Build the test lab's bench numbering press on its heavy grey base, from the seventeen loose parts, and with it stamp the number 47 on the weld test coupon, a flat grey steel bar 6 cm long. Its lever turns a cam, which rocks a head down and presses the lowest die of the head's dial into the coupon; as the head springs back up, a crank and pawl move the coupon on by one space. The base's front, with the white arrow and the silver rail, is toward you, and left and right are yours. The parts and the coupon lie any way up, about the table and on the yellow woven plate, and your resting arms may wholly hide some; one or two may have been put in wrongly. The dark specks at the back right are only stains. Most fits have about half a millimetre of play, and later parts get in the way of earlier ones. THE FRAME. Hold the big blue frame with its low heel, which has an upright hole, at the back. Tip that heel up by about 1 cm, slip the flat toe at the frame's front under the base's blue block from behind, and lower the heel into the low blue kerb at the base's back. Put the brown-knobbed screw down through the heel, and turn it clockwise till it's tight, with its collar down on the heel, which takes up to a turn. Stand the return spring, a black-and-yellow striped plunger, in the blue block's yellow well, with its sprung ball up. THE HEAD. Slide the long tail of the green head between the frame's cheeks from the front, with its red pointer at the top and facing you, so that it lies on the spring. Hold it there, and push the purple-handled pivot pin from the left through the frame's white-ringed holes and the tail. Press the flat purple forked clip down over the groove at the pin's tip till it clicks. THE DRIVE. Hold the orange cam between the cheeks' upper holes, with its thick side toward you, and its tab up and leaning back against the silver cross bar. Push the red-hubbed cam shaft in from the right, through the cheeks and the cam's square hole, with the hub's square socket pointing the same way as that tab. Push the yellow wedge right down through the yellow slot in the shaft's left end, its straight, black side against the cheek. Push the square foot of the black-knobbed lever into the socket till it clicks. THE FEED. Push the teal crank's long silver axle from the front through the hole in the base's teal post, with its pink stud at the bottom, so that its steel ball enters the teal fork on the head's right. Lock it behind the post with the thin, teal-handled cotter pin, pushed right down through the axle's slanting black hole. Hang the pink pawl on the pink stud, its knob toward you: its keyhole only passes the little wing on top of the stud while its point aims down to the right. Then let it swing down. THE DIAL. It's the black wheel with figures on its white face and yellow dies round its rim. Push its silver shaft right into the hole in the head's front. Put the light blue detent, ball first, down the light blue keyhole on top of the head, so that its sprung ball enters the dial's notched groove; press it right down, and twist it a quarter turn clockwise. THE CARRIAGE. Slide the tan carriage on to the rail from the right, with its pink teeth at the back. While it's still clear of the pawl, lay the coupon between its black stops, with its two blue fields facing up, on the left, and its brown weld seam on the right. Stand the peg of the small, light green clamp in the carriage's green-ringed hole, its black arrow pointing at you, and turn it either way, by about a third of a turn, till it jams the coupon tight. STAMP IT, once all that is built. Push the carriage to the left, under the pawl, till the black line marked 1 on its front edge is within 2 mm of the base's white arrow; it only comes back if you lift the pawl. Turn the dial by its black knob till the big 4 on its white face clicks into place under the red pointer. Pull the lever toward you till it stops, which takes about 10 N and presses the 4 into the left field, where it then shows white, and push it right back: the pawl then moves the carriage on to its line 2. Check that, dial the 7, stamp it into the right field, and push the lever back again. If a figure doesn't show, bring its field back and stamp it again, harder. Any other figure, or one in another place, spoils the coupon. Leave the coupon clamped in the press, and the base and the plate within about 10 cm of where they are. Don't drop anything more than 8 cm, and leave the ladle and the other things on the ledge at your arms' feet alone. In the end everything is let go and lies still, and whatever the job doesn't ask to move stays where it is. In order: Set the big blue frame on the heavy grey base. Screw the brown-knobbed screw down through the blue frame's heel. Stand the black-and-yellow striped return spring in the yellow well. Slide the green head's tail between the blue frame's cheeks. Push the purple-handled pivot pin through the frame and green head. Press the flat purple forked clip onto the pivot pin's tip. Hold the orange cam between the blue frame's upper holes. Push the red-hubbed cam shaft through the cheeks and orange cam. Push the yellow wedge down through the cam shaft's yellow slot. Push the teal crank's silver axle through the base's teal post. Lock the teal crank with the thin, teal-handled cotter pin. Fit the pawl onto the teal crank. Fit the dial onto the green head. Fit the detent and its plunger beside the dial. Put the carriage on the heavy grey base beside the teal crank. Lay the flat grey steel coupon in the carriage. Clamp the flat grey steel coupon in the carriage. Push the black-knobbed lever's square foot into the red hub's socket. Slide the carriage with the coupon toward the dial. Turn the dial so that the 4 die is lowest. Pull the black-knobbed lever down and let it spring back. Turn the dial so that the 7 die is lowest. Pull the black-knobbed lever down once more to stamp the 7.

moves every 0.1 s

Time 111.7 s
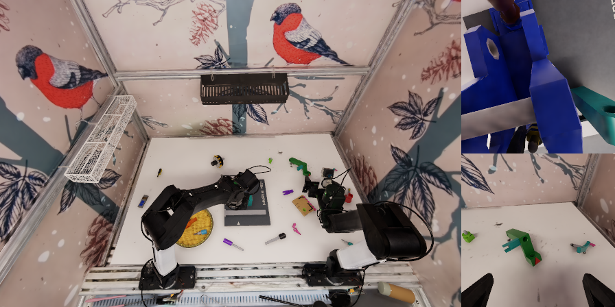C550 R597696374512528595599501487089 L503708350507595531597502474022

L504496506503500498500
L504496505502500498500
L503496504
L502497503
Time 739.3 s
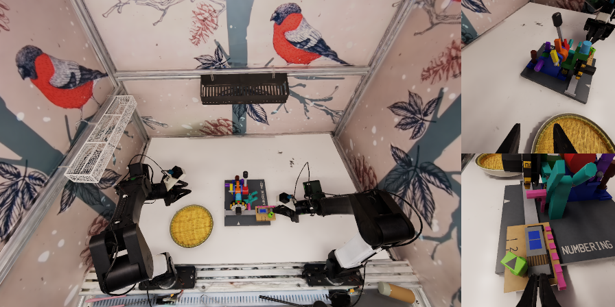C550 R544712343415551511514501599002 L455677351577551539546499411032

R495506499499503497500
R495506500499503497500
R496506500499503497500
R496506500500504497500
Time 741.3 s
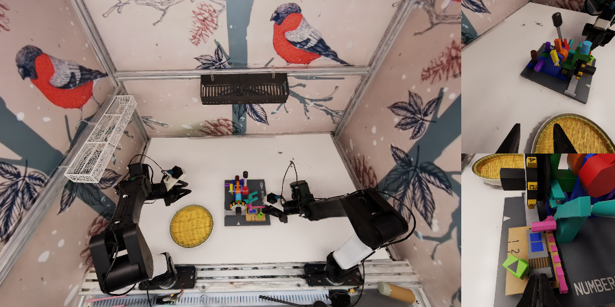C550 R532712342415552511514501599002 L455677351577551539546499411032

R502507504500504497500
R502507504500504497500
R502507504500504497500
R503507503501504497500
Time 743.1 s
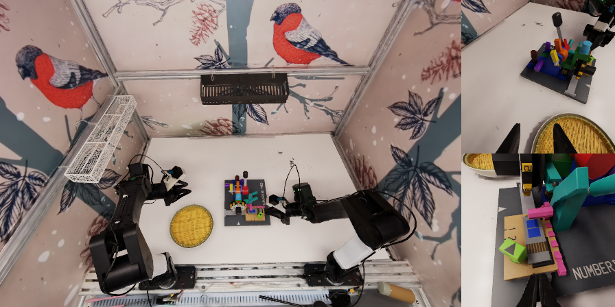C550 R535714342417554515518500598002 L455677351577551539546499411032

R502500487499498500500
R501502485
R501502486498499500505
R501501488498499500505
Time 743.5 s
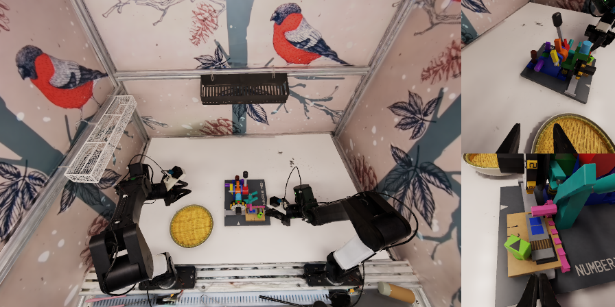C550 R536715341418554517519498598002 L455677351577551539546499411032

R501501489497499500500
R501501489497498500500
R501501489496498500500
R501501489496498500500
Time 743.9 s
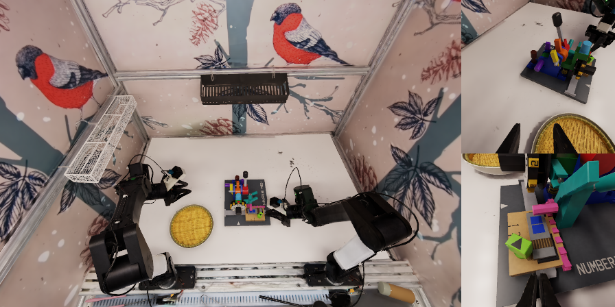C550 R536715340418555517519499598002 L455677351577551539546499411032

R500500491497498500500
R498497494
R498495498
R498495499
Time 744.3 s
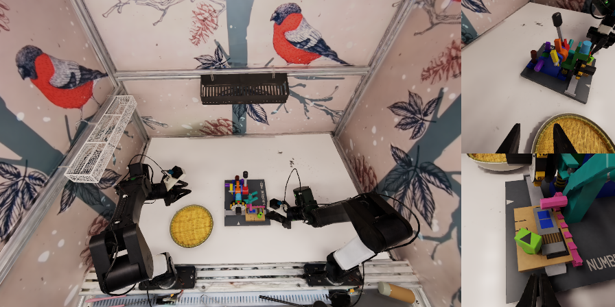C550 R536716338419556514518502598002 L455677351577551539546499411032

R498495500
R498495501
R498495501
R498496501
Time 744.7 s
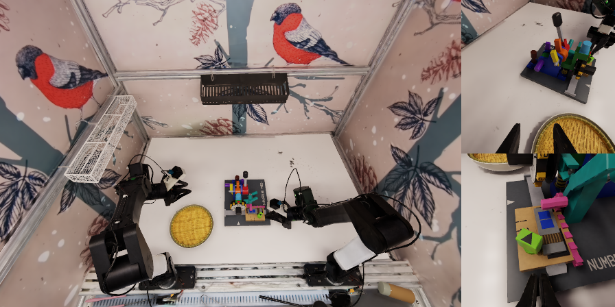C550 R536716338419556514518502598002 L455677351577551539546499411032

R498496501
R499497501
R499497502
R499498502
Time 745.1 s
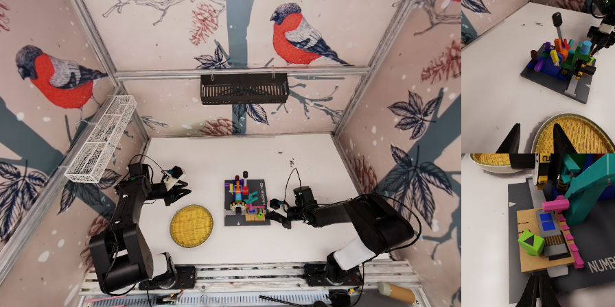C550 R536715337418555513517502598002 L455677351577551539546499411032

R499498502
R500499503
R500499502
hold
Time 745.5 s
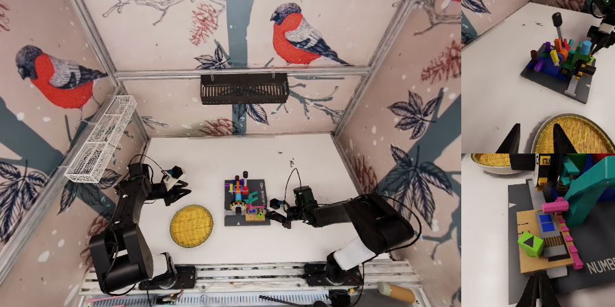C550 R536715338418555514517501598002 L455677351577551539546499411032

hold
R497499501
R494499500
R493499500
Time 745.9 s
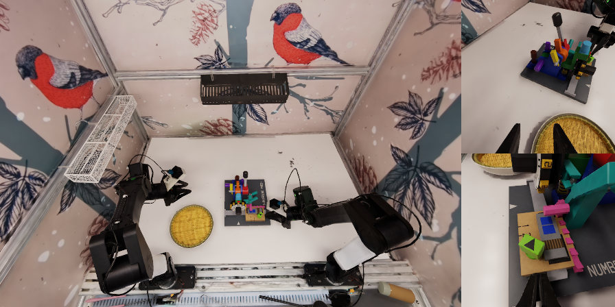C550 R535715338417555514516500599002 L455677351577551539546499411032

R492500501
R492501502
R493502503499502499500
R493503504498503499500
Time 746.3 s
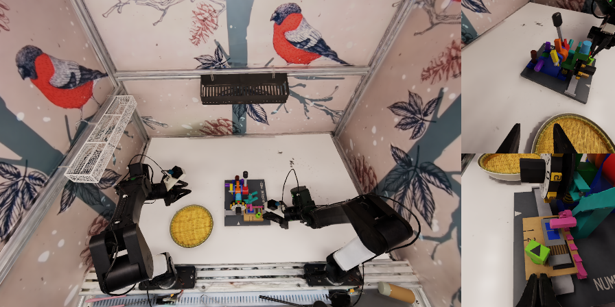C550 R532713337416553512514500599002 L455677351577551539546499411032

R494504505498503498500
R494505506498504498500
R494506506498504498500
R493506507498504497500
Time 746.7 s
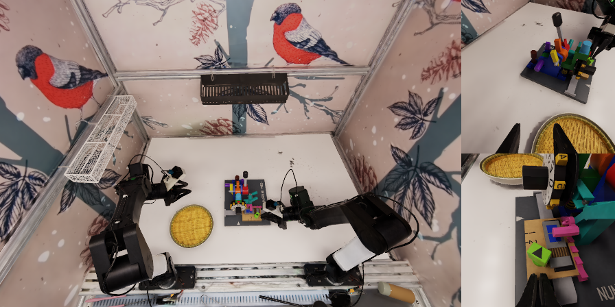C550 R530713336415552511513500599002 L455677351577551539546499411032

R494506507498504497500
R494507507498504497500
R493507507498505497500
R494507508498505497500
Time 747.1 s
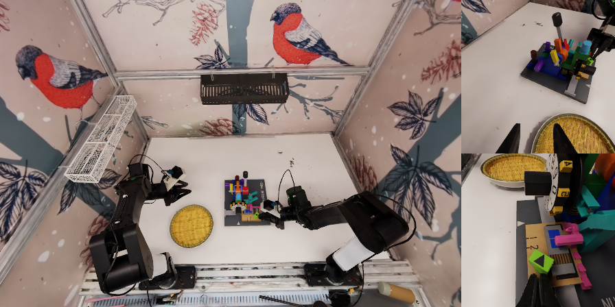C550 R527713336415551511512500599002 L455677351577551539546499411032

R494507508498505496500
R494507509498505496500
R494507509498505496500
R494507509499505497500
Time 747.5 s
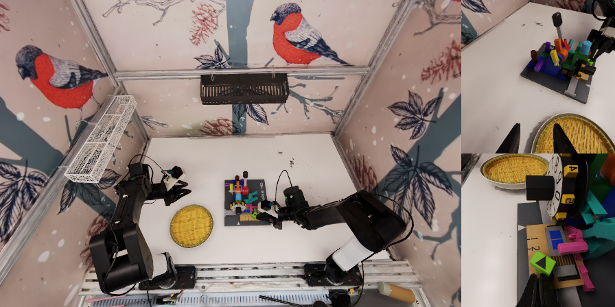C550 R525713336415552510512500599002 L455677351577551539546499411032

R493507509499505497500
R494507509499505497500
R493508510498506496500
R493508510498506496500
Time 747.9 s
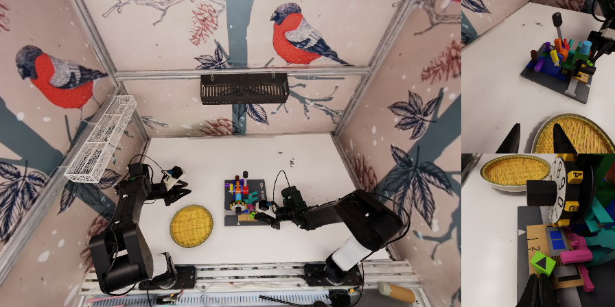C550 R523713336415552510512500599002 L455677351577551539546499411032

R495508510499506496500
R499509510499506496500
R501508510499506496500
R501508510499506496500
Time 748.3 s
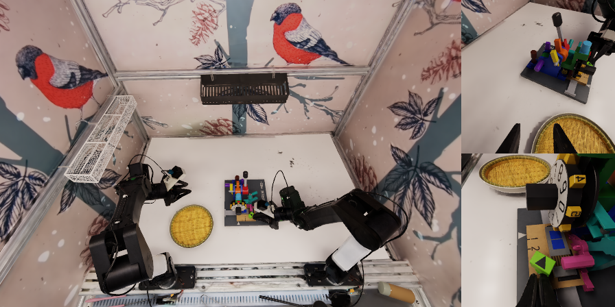C550 R522713336415552510512500599002 L455677351577551539546499411032

R501508510499506496500
R501508510499506496500
R502508510499506496500
R500500500500500500500
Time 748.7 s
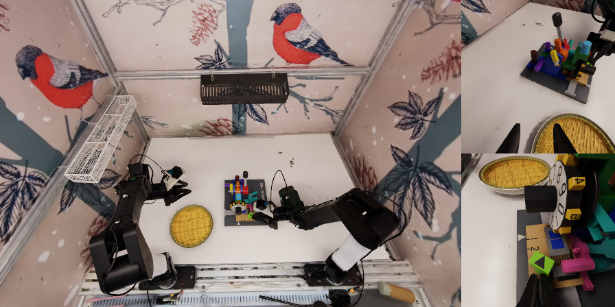C550 R521713336415552510513502599002 L455677351577551539546499411032

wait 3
R506500501
R510500501
R510500500
R511502500500501499500
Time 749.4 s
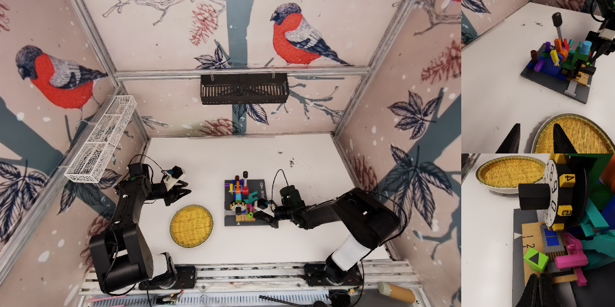C550 R522713337415551511514501599002 L455677351577551539546499411032

R510504498499501498500
R510506498499501498500
R511508498499502497500
R510508496499501497500
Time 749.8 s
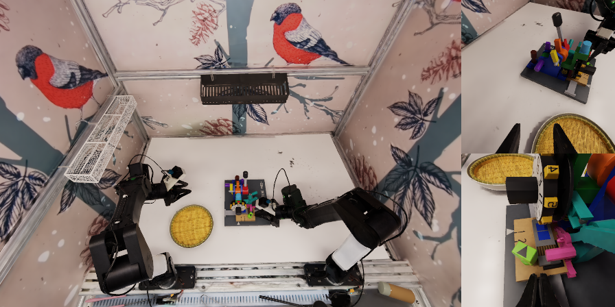C550 R524713339416553515517500599002 L455677351577551539546499411032

R506508494
R503507494498500498500
R503506494
R502505493
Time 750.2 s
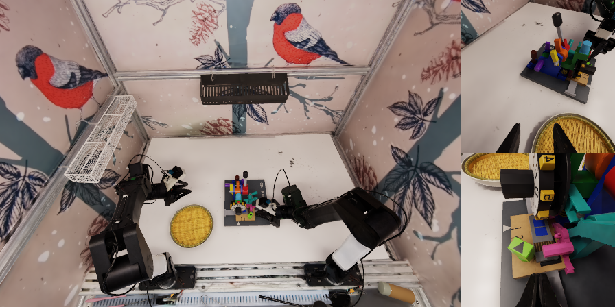C550 R525714340417554516518499598002 L455677351577551539546499411032

R503505494
R503505494
R503505494
R502505493
R502505493
R503505494
R503505494
R502505494
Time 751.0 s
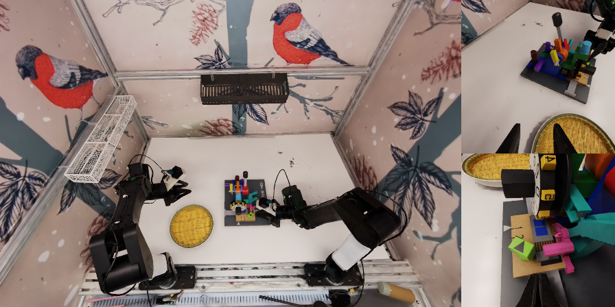C550 R525714340417554516518499598002 L455677351577551539546499411032

R502505494
R502505495497499499500
R502505495497499499500
R501505494497499499500
R501505494497499499500
R502504495497499499500
R500504495497499499500
R498504495497499499500
R497504495
R496504496
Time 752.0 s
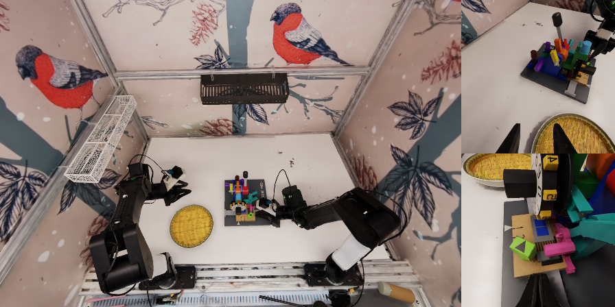C550 R525714339417553516518498598002 L455677351577551539546499411032

R494504496
R493504497
R493502499
R492496505
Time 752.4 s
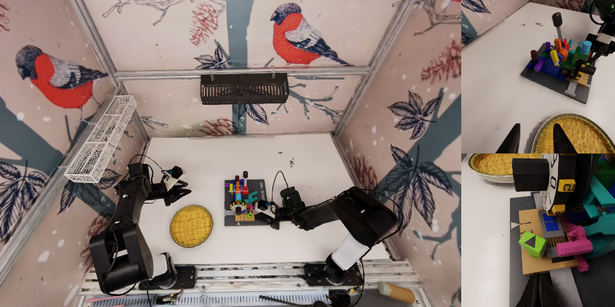C550 R524716337417555512516501599002 L455677351577551539546499411032

R492496506
R493496507
R494496507
R495496507
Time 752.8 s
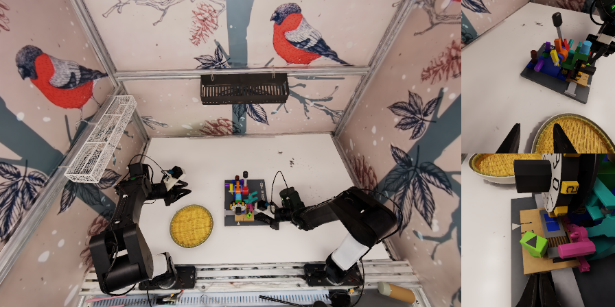C550 R523716337417555512516502599002 L455677351577551539546499411032

R495496507
R495496507
R495496508
R495496508
R497495505
R499495503
R499495503
R497495503
R495495503
R496495503
R496495504
R497495504
R497495504
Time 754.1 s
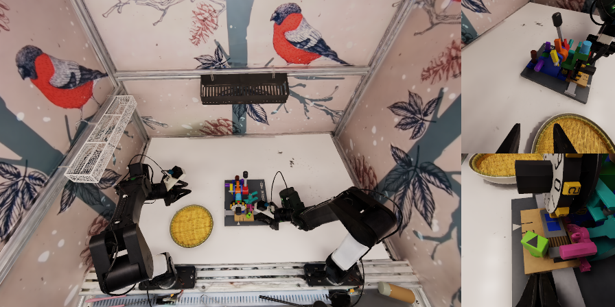C550 R523716336417555512516502599002 L455677351577551539546499411032

R497495504
R497495504
R497495504
R498495504
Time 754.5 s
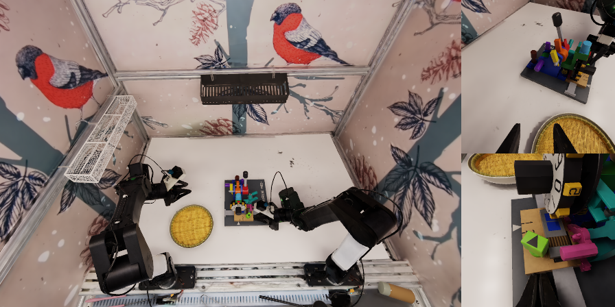C550 R523716336418555513517502599002 L455677351577551539546499411032

R498495504
R498495504
R498495504
R499495504
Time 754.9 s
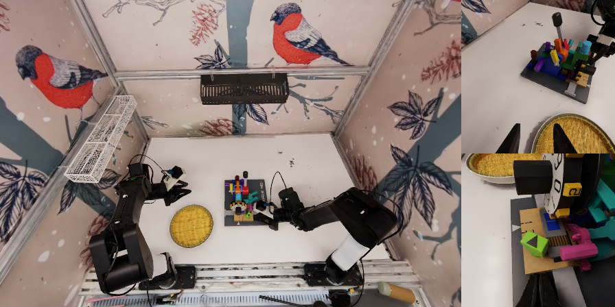C550 R523716336418556513517502598002 L455677351577551539546499411032

R499495504
R498495504
R496495504502500502500
R493494503502499502500
R493494503503499502500
R493494503503499502500
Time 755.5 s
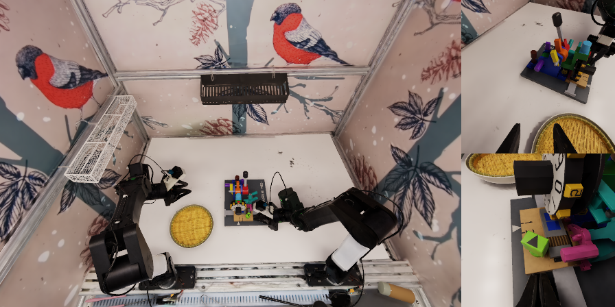C550 R522716336418556513518502598002 L455677351577551539546499411032

R494494504502499502500
R495494504502499503500
R495494504502499503500
R495494504502499503500
R495494504502499503500
R495494504502499502500
R495495504502499502500
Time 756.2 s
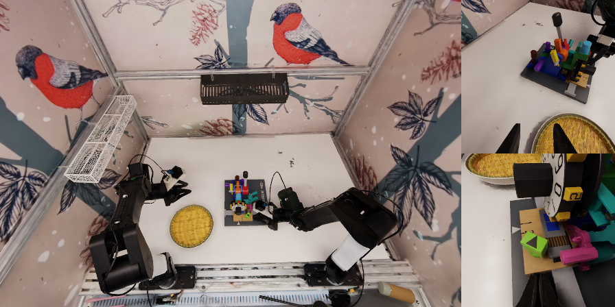C550 R522716337418556514518502598002 L455677351577551539546499411032

R496495503502499502500
R498498501
hold
hold
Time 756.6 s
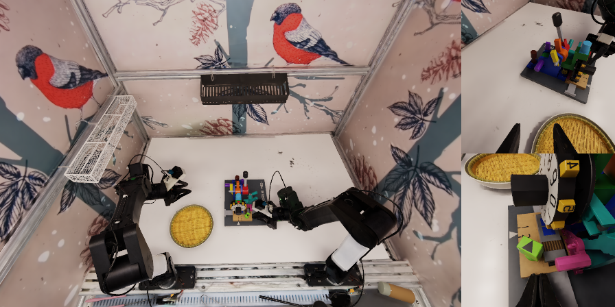C550 R521715338417555515517500598002 L455677351577551539546499411032

hold
R500501498
R500501498
hold
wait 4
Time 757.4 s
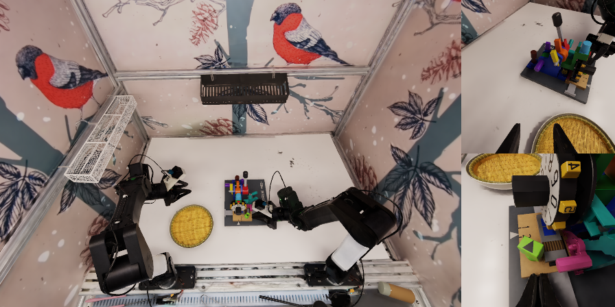C550 R521715337417554514517500599002 L455677351577551539546499411032

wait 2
R510498499
R520494500
R528492499
R533489499
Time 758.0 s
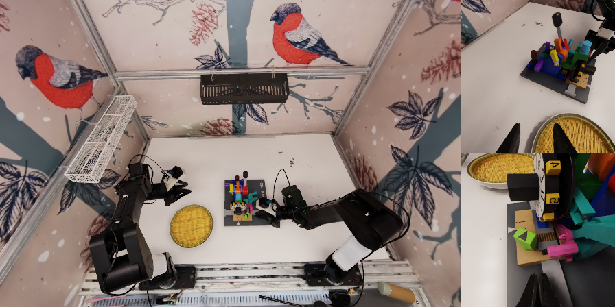C550 R526713339417553515518501598002 L455677351577551539546499411032

R521483496503500495533
R511480495505500490533
R503474497508501485518
R503470506510504482500
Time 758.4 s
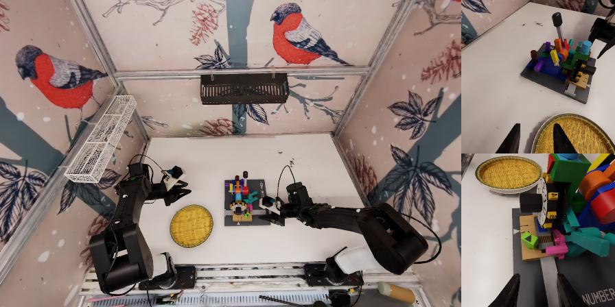C550 R527704338419556517516493598035 L455677351577551539546499411032

R507467513512507478500
R512467516513510476500
R516466518515511474500
R519465519516512473500
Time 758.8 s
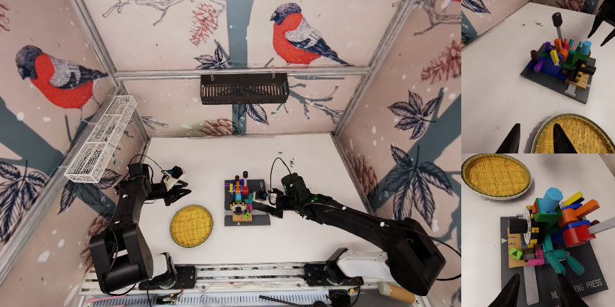C550 R525689342429565529517476596035 L455677351577551539546499411032

R520465521518512474500
R521463522520512474500
R522464522521513475500
R521462522523513477500
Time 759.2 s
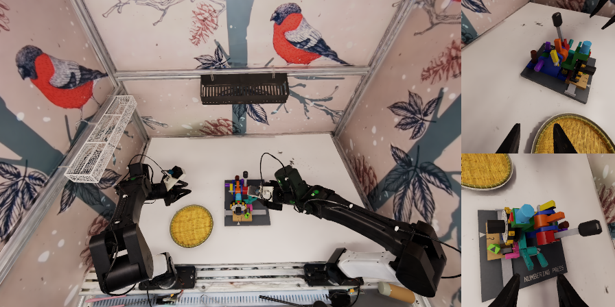C550 R525679346443570543516459590035 L455677351577551539546499411032

R519465521524513478500
R518467521525513479500
R515471519526513481500
R512474518527514482500
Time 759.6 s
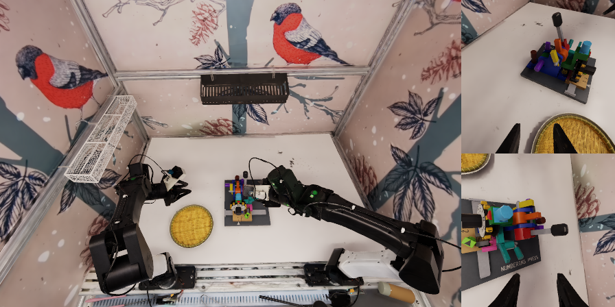C550 R525670349459567562511437577035 L455677351577551539546499411032

R508481515528515483500
R504482513530515486500
R500489509531516489500
R500498505531517490500
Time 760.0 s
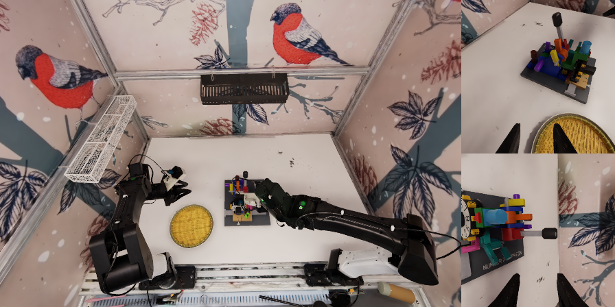C550 R520669348470556577504420560035 L455677351577551539546499411032

R498509499530517491500
R496511496529517494500
R503500501523515498500
R502498500522515501500
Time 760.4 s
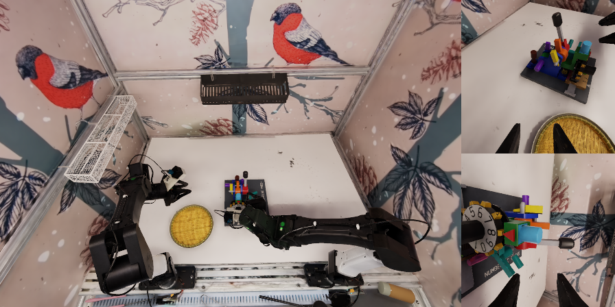C550 R515679343479542588498410543035 L455677351577551539546499411032

R501499497522515503500
R502503496519514501500
R502508492516512500500
R504504494516513502500
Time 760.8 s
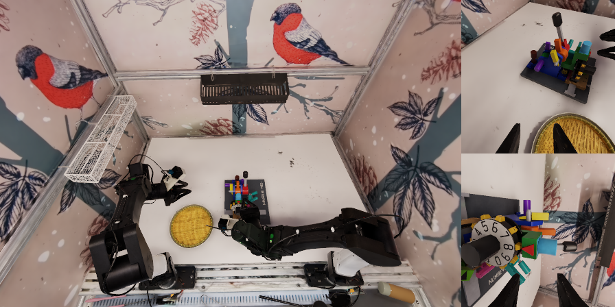C550 R511684339483531593498405531035 L455677351577551539546499411032

R503506493516513503500
R503511491515512502500
R505510491514512502500
R506508492513512503500
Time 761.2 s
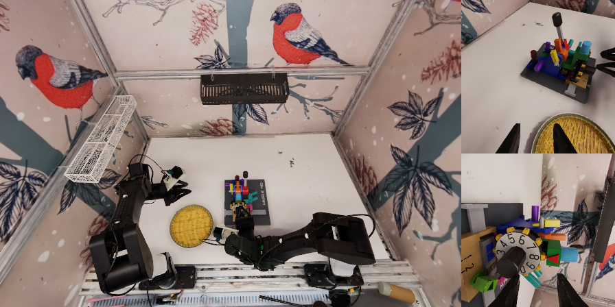C550 R507691335485524596497403524035 L455677351577551539546499411032

R506507491513512504500
R504506492512512504500
R505498496511511505500
R504494497510510505500
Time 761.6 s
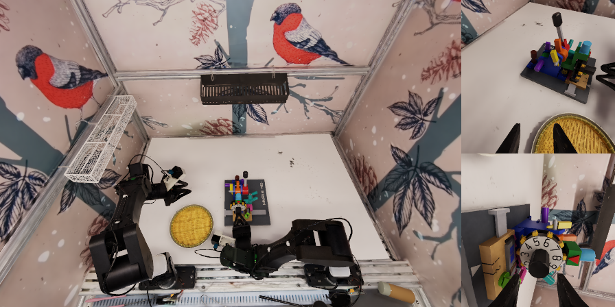C550 R505699331488518598497402518035 L455677351577551539546499411032

R506493498510510505500
R505496497510510504500
R506497497509509503500
R508493499508509503500
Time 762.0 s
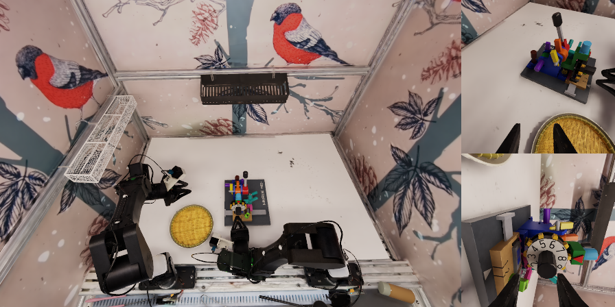C550 R504701329490515598500401515035 L455677351577551539546499411032

R509490504508508502500
R510490508508508501500
R510492511508508500500
R513494512507508498500
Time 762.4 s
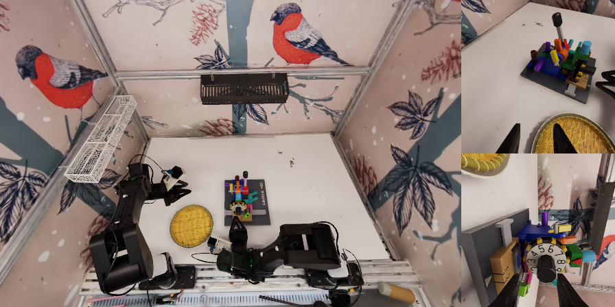C550 R502701330489513599503401513035 L455677351577551539546499411032

R514493512506508498500
R514492509506508498500
R514493506505507498500
R515495505504507498500
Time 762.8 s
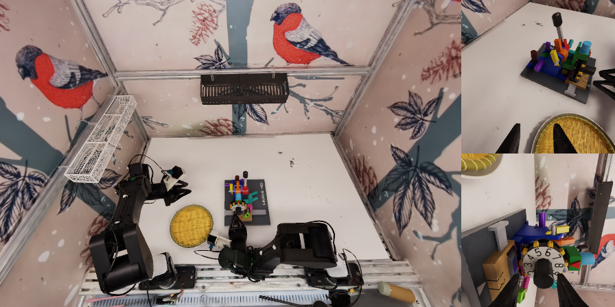C550 R501700331489511599504401511035 L455677351577551539546499411032

R516496505504508497500
R515496504504508497500
R514496504504507497500
R511497502503505497500
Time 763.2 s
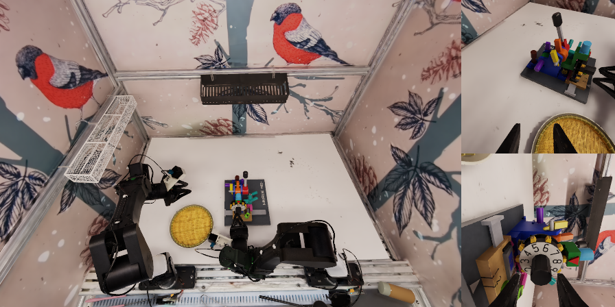C550 R503700332493509599503401510035 L455677351577551539546499411032

R508498501502504498500
R503499501
hold
hold
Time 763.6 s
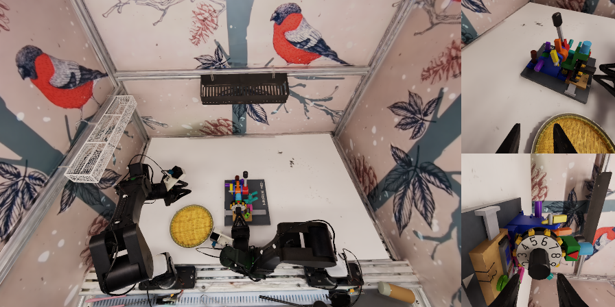C550 R506699332496507600501400507035 L455677351577551539546499411032

hold
R498500500
R498500500
R498499500
